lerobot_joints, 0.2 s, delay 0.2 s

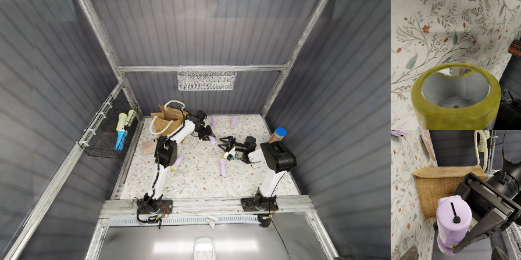R joints 6 107 33 72 -64 -87, 347 -110 145, 32 95 -1, 10 -2 99, 61. L joints -32 131 118 -54 37 -50, 398 -57 134, -5 -68 -73, 20 -73 66, 35. Camera -133 62 875, 63 0 -77, -2 -100 -1
{"right_j1.pos": 5.9, "right_j2.pos": 107.3, "right_j3.pos": 32.7, "right_j4.pos": 72.4, "right_j5.pos": -64.4, "right_j6.pos": -86.7, "right_grip.pos": 67, "left_j1.pos": -31.8, "left_j2.pos": 130.7, "left_j3.pos": 118.4, "left_j4.pos": -54.2, "left_j5.pos": 37.2, "left_j6.pos": -50.4, "left_grip.pos": 38}

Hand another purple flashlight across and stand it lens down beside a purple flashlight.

{"right_j1.pos": 6.2, "right_j2.pos": 107.2, "right_j3.pos": 32.3, "right_j4.pos": 71.8, "right_j5.pos": -64.2, "right_j6.pos": -85.9, "right_grip.pos": 67, "left_j1.pos": -31.8, "left_j2.pos": 130.1, "left_j3.pos": 118.2, "left_j4.pos": -54.1, "left_j5.pos": 37.0, "left_j6.pos": -50.4, "left_grip.pos": 20}
